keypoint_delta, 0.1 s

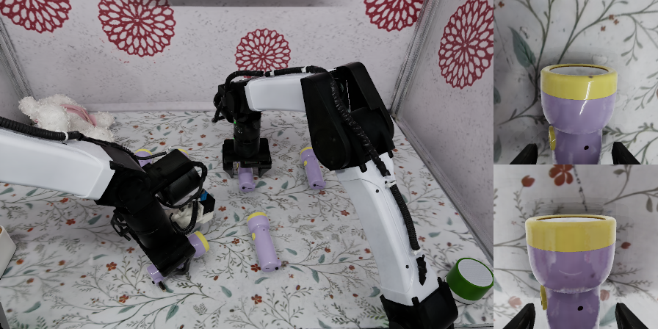R 7 549 617, 0 98 17, 100 -1 6, 64. L -132 546 369, 16 98 13, 66 -1 -75, 64. Camera 574, 1 65 76, 100 -1 0

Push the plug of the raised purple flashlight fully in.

R499492499494498503503500504 L498505496494501502501500496
